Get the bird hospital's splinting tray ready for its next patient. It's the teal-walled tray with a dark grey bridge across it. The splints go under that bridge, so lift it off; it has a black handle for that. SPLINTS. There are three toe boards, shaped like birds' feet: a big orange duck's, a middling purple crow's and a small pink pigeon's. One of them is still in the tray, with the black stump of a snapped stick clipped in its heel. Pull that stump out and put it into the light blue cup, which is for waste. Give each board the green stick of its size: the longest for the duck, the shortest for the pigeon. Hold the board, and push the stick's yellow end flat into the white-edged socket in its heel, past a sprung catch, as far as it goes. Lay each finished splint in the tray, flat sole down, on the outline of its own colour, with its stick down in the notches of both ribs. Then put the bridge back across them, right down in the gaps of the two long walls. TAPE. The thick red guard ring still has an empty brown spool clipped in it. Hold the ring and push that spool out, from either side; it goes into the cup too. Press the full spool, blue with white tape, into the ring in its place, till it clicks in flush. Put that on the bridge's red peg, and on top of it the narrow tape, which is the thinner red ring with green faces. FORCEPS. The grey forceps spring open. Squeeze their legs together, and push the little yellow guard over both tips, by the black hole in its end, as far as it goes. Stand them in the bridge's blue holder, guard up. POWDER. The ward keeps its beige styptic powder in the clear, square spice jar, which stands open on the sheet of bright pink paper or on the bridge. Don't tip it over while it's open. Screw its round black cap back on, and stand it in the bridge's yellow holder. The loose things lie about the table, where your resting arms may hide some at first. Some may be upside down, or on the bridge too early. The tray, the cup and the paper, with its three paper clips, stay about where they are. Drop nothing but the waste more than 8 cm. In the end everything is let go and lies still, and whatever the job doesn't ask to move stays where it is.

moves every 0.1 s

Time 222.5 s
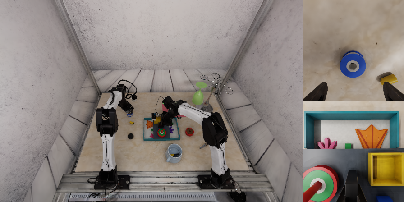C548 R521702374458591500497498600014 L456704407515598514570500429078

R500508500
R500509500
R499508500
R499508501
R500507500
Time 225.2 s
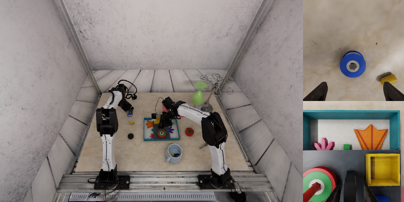C548 R521704374457590501497498600038 L456704407515598514570500429078

R501501496498499499506
R501502497
R501501498
hold
hold
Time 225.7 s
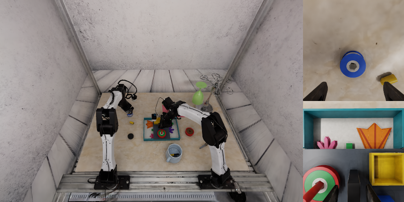C548 R521704373458591499497500600041 L456704407515598514570500429078

hold
R502493502
R504487502
R509474502
R515464502501501501500
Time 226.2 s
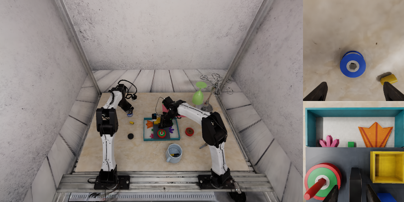C548 R523703373459591497496501600041 L456704407515598514570500429078

R516458500501506500510
R514453496502509500510
R508455491502515499526
R505460490501521498521
R502470489501525496529
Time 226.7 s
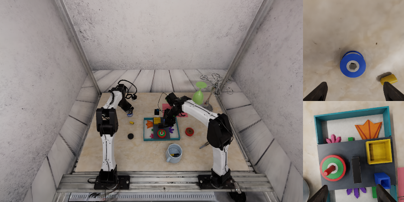C548 R526692372460592501510503599076 L456704407515598514570500429078

R500479487499528495519
R502487486499530494509
R503491487499531493500
R504493489500532493500
R503493491501532494500
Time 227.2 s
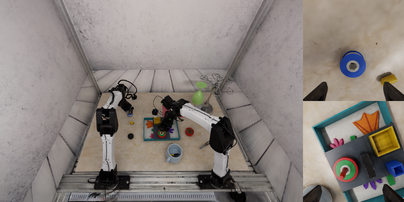C548 R524691365469595507540506592089 L456704407515598514570500429078

R504495491501532495500
R504496491501533495500
R504498492502532495500
R504498493503530496500
R505497496504525497500
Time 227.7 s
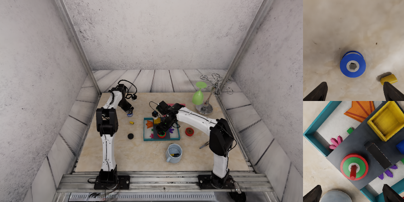C548 R523695359481598510567506574089 L456704407515598514570500429078

R505496498504521497500
R504494501505518498500
R503495500505516498500
R503498499504514498500
R504498500504511498500
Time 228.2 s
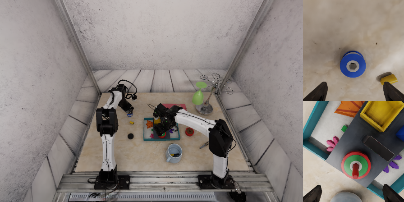C548 R523696358485598513579504561089 L456704407515598514570500429078

R505500500504510498500
R505501500504510498500
R504501500504508498500
R502498502505505499500
R502496504505504499500
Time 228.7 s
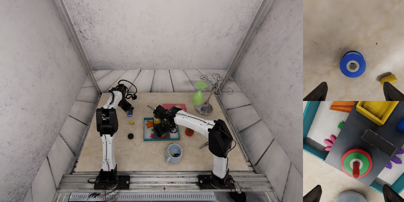C548 R523697356488598513584503555089 L456704407515598514570500429078

R503496505505503499500
R503496505505503499500
R503496505505502499500
R502496504505502499500
R501495502504501500500
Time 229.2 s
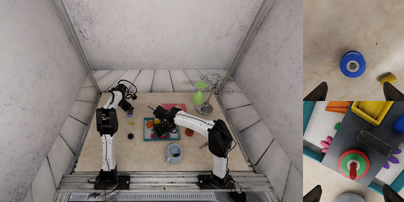C548 R524698357490598516585500553089 L456704407515598514570500429078

R500494502
R500493501
R500494501
R500497500
hold
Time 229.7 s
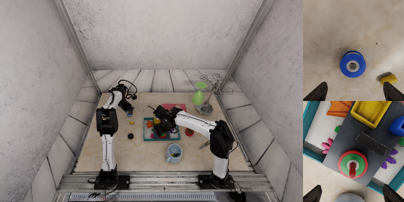C548 R524696358489598519585500553089 L456704407515598514570500429078

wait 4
R499505501 L500504501
R499509502 L501508502
R497519504 L502519504
R496526506 L502526505
R496524506 L502525505
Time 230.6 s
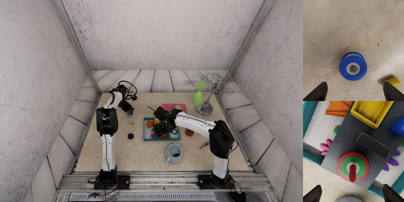C548 R523699358488597519585500553089 L456707408515598515570500429078

R496526506 L503526506
R497526506 L504527507
R497526505 L504530505
R498525505 L504531503
R498521504 L504527501
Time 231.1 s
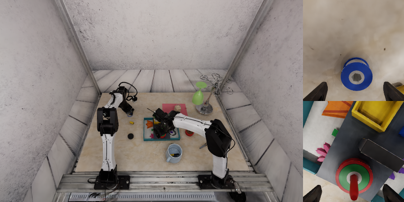C548 R522704359488597520585500553089 L456711409515598516570501429078

R499519503 L504524502
R499519503 L503524502
R500521503 L503525501
R500522502497499498500 L503526500
R501520502497499498500 L504525500497499501500
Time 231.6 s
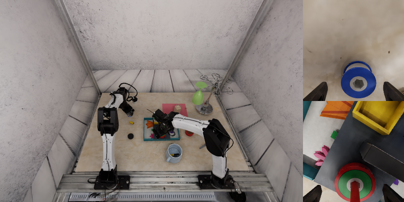C548 R521707360487597520585500553089 L456714410515597517570502429078

R501518502498499498500 L504523500497499501500
R501516502 L503521500
R502515501497499498500 L503520499497500500500
R502514501497499498500 L503519498497500500500
R502514501497500498500 L504519497497500500500
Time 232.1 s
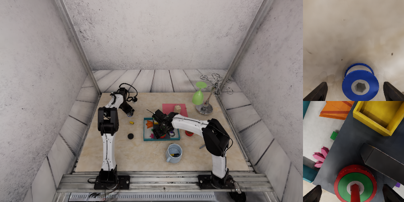C548 R521708360487597520585500553089 L456715411515597518571502429078

R502513501497500498500 L504519497496500500500
R502514501497500498500 L504516498497500500500
R502511501498499499460 L503510499498500500460
R500505501499499500460 L502501501500500500460
R499500500500499501460 L501499500500500500460
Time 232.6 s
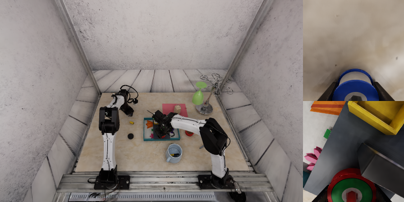C548 R522711360489598518585500553061 L457719410514598515571500429049

R498499500500500500460 L501499500500500500460
R499500500500500500460 L500499500500500500460
R499499500500500500460 L500499500500500500460
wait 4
R499496500 L500495499
R499493500 L500490499
R500485500 L499477499
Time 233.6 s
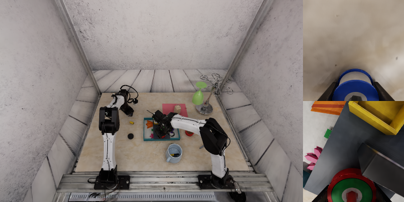C548 R522711360489598518585500553061 L457719410514598514571500429049

R500478500 L499465499
R500470500 L498458500
R500465500 L498457500
R501462500 L499463493
R501460500 L500466488
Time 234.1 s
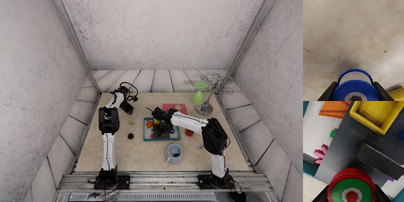C548 R522704360491598516585499553061 L457712409514598512571499430049

R501461499502500502490 L505463478
R500461499503500503490 L510458469503500500490
R501466499503500503490 L511458471504500500490
R502465500503500503490 L514459473506499500490
R503465499503500503490 L515463472505499500490
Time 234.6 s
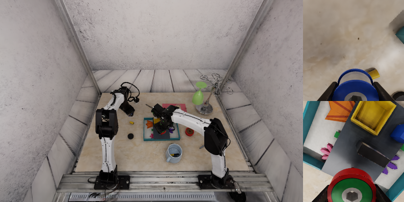C548 R522697361491598516585500553061 L462703398514598511570497429049

R504464498502500502490 L516467467504498500490
R504469497502500502490 L512471478505498500490
R511468497502500502490 L514472478505498500490
R518468496 L516472477505498500490
R524465497 L520472470504498500490
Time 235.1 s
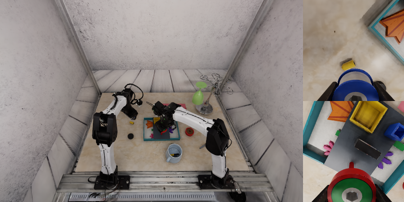C548 R524691360491598516585500553061 L469697386514599510570497429049

R521468498503500502490 L516474478505498500490
R528474495 L517475478505498499490
R535480491 L519478476504497499490
R544484489 L524479471503497500490
R534485493501500501490 L519480479504498500490
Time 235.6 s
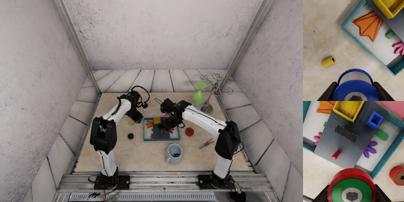C548 R535685360491598517586499552061 L480692376514598511570498428049

R532491491 L521481480504497499490
R533500488 L522484479504496499490
R540506483 L526485475503496500490
R530500490 L521485482504497499490
R525502492504499503490 L523486485504497499490
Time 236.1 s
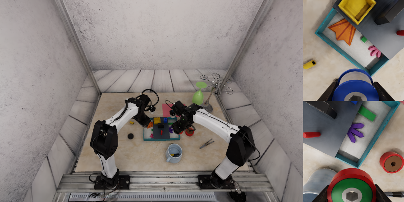C548 R549688355492599515586499551061 L492690367514598511569498427049

R523508490504499503490 L524490486504496499490
R529517485503499502490 L530492484504496499490
R523510490503500502490 L524491488504496499490
R519511492504499503490 L526494492504496498490
R517515492505499504490 L527498496504495498490
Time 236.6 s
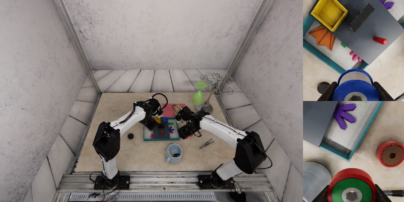C548 R559696350492599515586499551061 L503690360514598511570498428049

R522523487504499503490 L534501497504496498490
R516516490504499503490 L529501500504497499490
R513516493505499503490 L530503505504497498490
R511519495505499504490 L529501510505496498490
R514523492504499503490 L530501512505496497490
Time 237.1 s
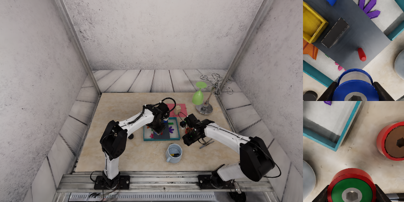C548 R568708344492599514586500550061 L515695357512599510571499429049

R510516494504499503490 L523499512505496498490
R505511497505499503490 L519498509505497498490
R503508500506499503490 L515496510505498497490
R504509499505499503490 L512496512505498497490
R503507499503500502490 L509494511504498498490
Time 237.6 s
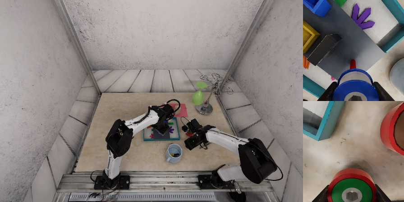C548 R571715341492599515586500551061 L521698357513599511572499430049

R501503501503500502490 L507493510504499498490
R499502502503500503490 L505491509504499498490
R499505501503500502490 L503491507504499498490
R500507499 L503491507504499498490
R500508499 L503491507504499498490
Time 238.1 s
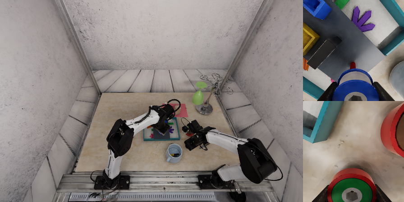C548 R571716342490598517586500551061 L522699358513599511572499431049

R500509499 L503491507504500498490
R500508498 L502493506503500498490
R501506498 L501495503
R501504499 L500496501
R501503498 L499496501
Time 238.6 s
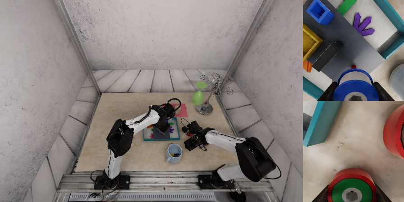C548 R571719342490598518586499551061 L523697360514598514572500431049

R501503497 L499496500
R501503497 L499496500
R501502497 L500497500
R501502497 L500497500
R501501497 L500497500
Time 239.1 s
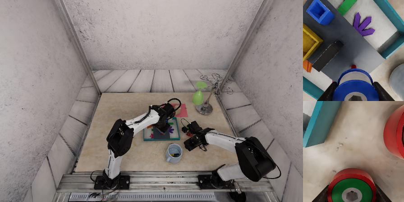C548 R571719342490598518586499551061 L523697360514598514572500431049

R501501497 L500497500
R501501497 L500497500
R501501497
R501501497
R501501497
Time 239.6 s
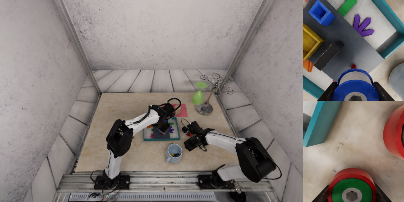C548 R571719342489598519586499551061 L523697360515598515572500431049

R501501497
R501501497 L499501499
R501501497 L499502499
R501501497498500500515 L499503499501500500490
R501501497498499500515 L498504499
R501500497498500500514 L498505499
R501498499 L496508498
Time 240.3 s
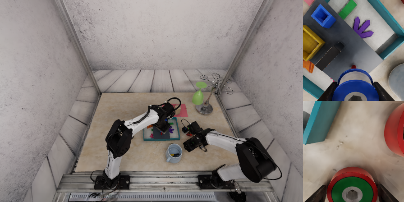C548 R571719342489598518586500551075 L523696360516597516572500431049

R501490498 L496509498
R502482498 L495509498
R503470498 L496508498
R502458504 L496508497
R501456521502499500511 L497506497
